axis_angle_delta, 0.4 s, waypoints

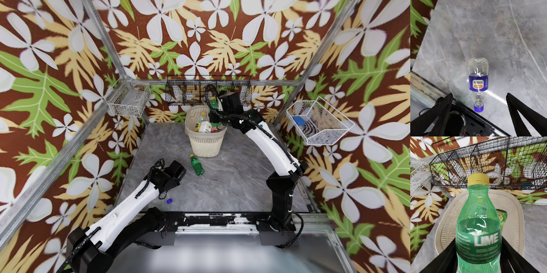R 449 11 363, 76 37 -54, 26 -93 -26, 57. L 168 284 112, 28 32 -91, 47 -87 -16, 93. Camera -48 64 797, 63 0 -78, 0 -100 0

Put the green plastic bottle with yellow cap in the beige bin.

right position: 2.3 -0.2 -0.6; rotation: 0.43 -0.21 -0.88 5.4; gripper: 1.6
left position: -0.1 0.0 0.0; rotation: 0.53 0.85 0.01 0.2; gripper: 9.3
